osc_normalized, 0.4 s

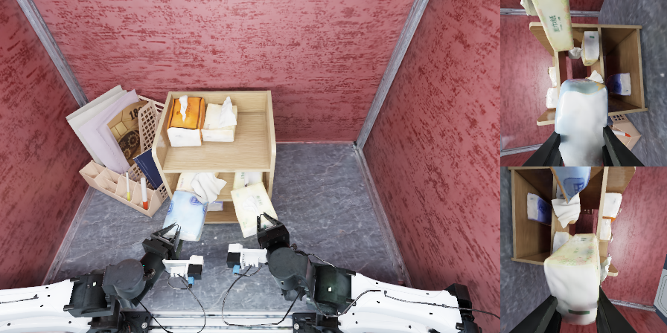R 189 -114 296, 93 35 -15, 12 11 99, 40. L 177 101 261, 90 -41 -14, -13 6 -99, 41. Camera -139 -87 905, 64 1 -77, 1 -100 0

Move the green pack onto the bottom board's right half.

[-0.002, -0.009, -0.289, -0.015, 0.064, 0.010, 0.27, 0.010, -0.026, 0.285, -0.035, -0.041, -0.003, 0.23]
